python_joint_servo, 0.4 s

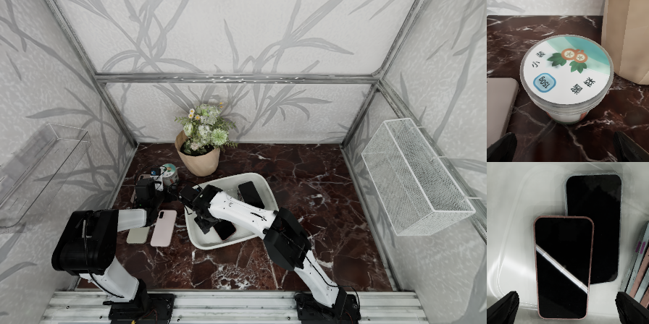R joints 59 131 115 -68 16 20, 284 72 76, 29 -6 -96, 58 -78 22, 87. L joints 2 100 37 30 1 0, 434 317 56, 84 2 -55, 2 -100 0, 87. Camera -60 -28 847, 62 0 -78, 0 -100 0
right.servo_j([1.029, 2.283, 2.006, -1.190, 0.281, 0.343])
right.gripper.move(0.087)
left.servo_j([0.037, 1.747, 0.652, 0.516, 0.011, 0.008])
left.gripper.move(0.087)

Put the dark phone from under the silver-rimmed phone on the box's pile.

right.servo_j([1.031, 2.284, 1.993, -1.181, 0.285, 0.353])
right.gripper.move(0.088)
left.gripper.move(0.088)
